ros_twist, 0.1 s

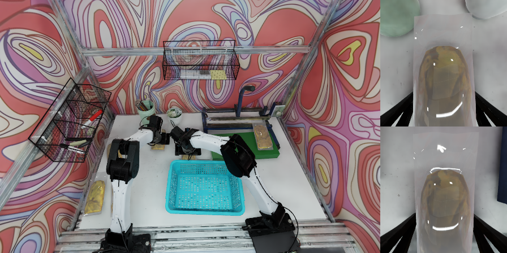R 417 -3 19, 37 -5 -93, -12 -99 1, 92. L 525 156 16, 48 -9 -87, -19 -98 0, 92. Camera -142 52 880, 65 -8 -75, -13 -99 -1

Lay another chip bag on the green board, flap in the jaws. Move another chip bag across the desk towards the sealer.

right_twist: {linear: {x: 0.000, y: 0.000, z: 0.000}, angular: {x: 0.00, y: 0.00, z: 0.00}}
right_gripper: {position: 0.092}
left_twist: {linear: {x: 0.000, y: 0.000, z: 0.000}, angular: {x: 0.00, y: 0.00, z: 0.00}}
left_gripper: {position: 0.092}
